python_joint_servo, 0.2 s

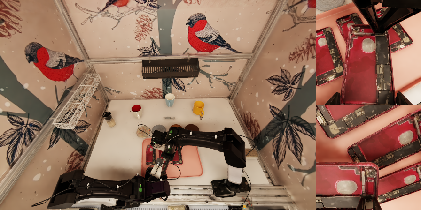R joints 60 109 85 -62 1 1, 184 15 86, 3 4 -100, 86 -51 1, 10. L joints -92 61 25 -27 -39 -51, 102 83 79, 62 -35 -70, -50 -87 -1, 66. Camera -104 80 863, 67 -4 -74, -11 -99 -4
right.servo_j([1.055, 1.903, 1.476, -1.079, 0.023, 0.022])
right.gripper.move(0.010)
left.servo_j([-1.599, 1.062, 0.434, -0.473, -0.680, -0.899])
left.gripper.move(0.066)

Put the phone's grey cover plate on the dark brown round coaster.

right.servo_j([1.055, 1.897, 1.486, -1.083, 0.020, 0.022])
right.gripper.move(0.007)
left.servo_j([-1.599, 1.062, 0.434, -0.475, -0.681, -0.899])
left.gripper.move(0.025)
